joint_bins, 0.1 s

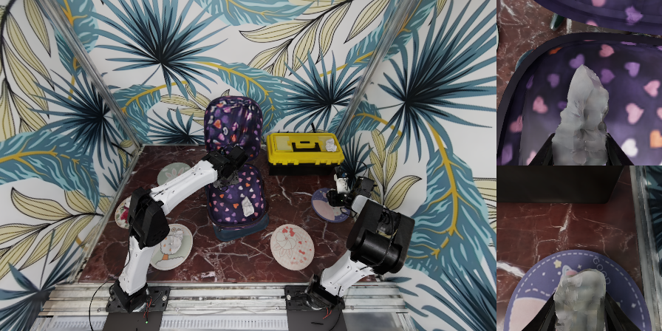R joints -32 102 55 -9 -22 -27, 386 -473 40, 62 4 -78, 4 -100 -1, 44. L joints -41 127 118 -64 -22 -49, 416 25 122, 43 10 -90, 18 -98 -2, 45. Camera -38 -61 799, 62 -2 -78, -1 -100 1

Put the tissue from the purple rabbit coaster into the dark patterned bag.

128 128 128 128 128 128 103 128 128 129 128 128 128 101
